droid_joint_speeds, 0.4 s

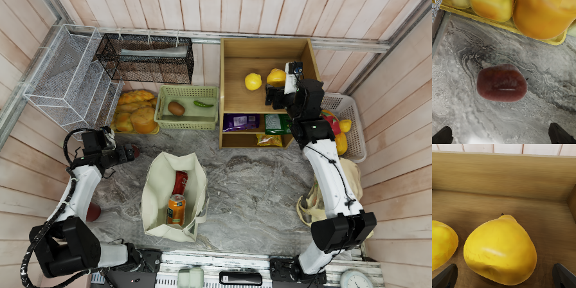R joints 12 111 111 -20 0 0, 574 -194 353, 92 18 -35, 19 -98 0, 91. L joints 17 92 64 -33 4 -3, 382 406 123, 49 7 -87, 29 -95 8, 92. Camera 73 -2 930, 42 3 -91, 6 -100 0

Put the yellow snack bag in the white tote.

[0.05, -0.19, -0.15, -0.04, 0.12, -0.01, 0.02, 0.00, 0.00, 0.00, 0.00, 0.00, 0.00, 0.00]
